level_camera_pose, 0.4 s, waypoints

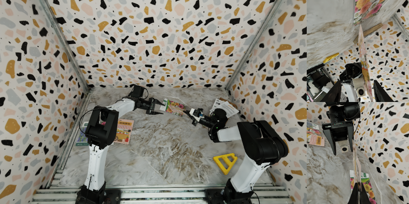R 198 644 465, -83 7 55, 46 -48 75, 3. L 63 666 499, 93 37 1, 21 -54 81, 49. Camera 795, 1 77 64, 100 -1 0
R549661366417507555546452575003 L516667375593537501521446581049

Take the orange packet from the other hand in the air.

R546659363414501551544450575000 L515666375595532495520452586050
